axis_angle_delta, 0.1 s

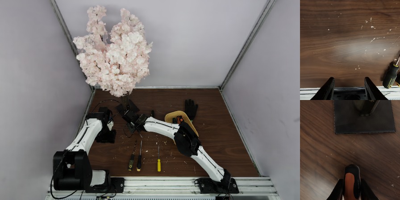R 360 179 43, 49 24 -84, 55 -83 8, 24. L 211 310 103, -3 0 -100, -4 -100 0, 49. Camera -116 65 881, 64 0 -77, 0 -100 0

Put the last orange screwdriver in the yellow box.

right position: 1.1 0.0 5.4; rotation: 0.85 -0.50 -0.18 7.9; gripper: 1.2
left position: 1.6 -1.1 0.3; rotation: 0.00 -0.65 0.76 3.1; gripper: 5.0
